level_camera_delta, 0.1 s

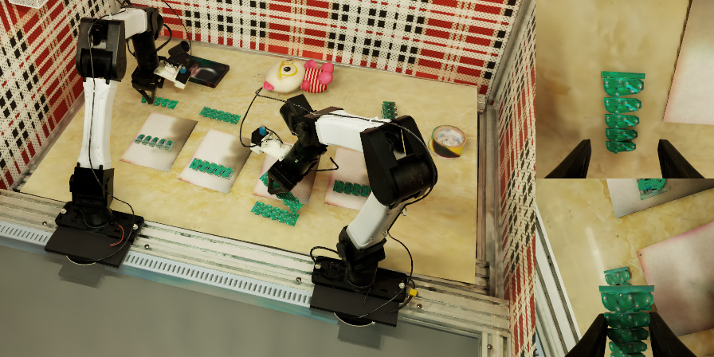R 22 982 888, -42 90 12, 54 14 83, 36. L -323 1024 1284, 3 100 3, -26 4 -96, 59. Camera 1068, 0 73 68, 100 0 0

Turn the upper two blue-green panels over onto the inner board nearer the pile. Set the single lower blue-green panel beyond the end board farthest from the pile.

R485467524511502532490 L518465480513487478501
